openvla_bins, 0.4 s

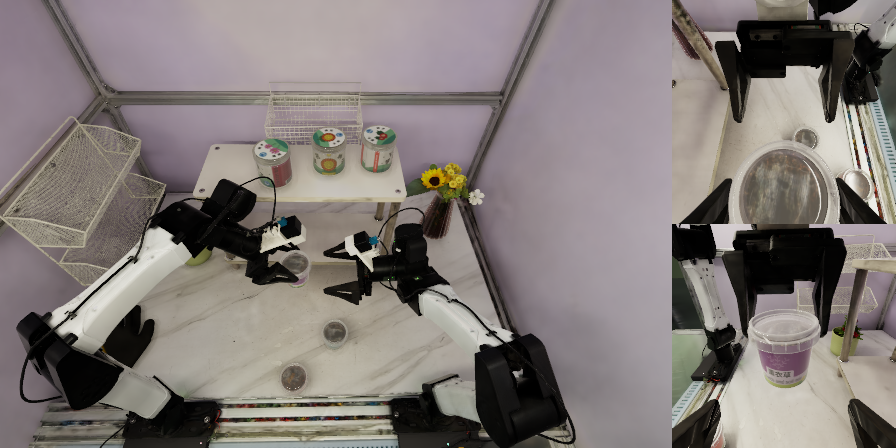R -14 105 717, -100 6 3, -3 -76 65, 90. L -92 85 691, 75 41 52, 2 76 -64, 69. Camera 885, 1 -64 -77

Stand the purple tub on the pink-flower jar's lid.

99 131 127 128 128 128 225 128 128 128 128 128 128 184
